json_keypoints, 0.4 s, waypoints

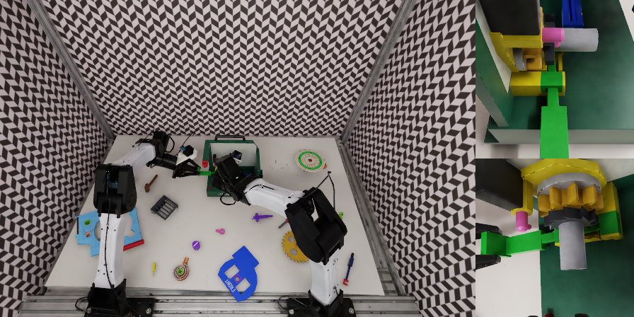R 416 16 112, 63 37 -69, -6 -86 -51, 20. L 485 115 75, 0 -87 -49, -100 0 1, 22. Camera -109 -52 870, 64 0 -77, 0 -100 0
{"right": {"points": [340.9, -27.7, 194.2, 417.4, 33.4, 122.0, 415.0, -0.6, 101.6]}, "left": {"points": [485.3, 219.8, 133.1, 464.2, 115.0, 74.8, 506.0, 115.1, 74.5]}}

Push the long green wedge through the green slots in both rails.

{"right": {"points": [340.8, -27.7, 194.1, 417.5, 33.5, 122.1, 415.0, -0.9, 101.5]}, "left": {"points": [487.1, 199.4, 132.5, 463.5, 93.9, 76.8, 503.4, 92.5, 76.8]}}
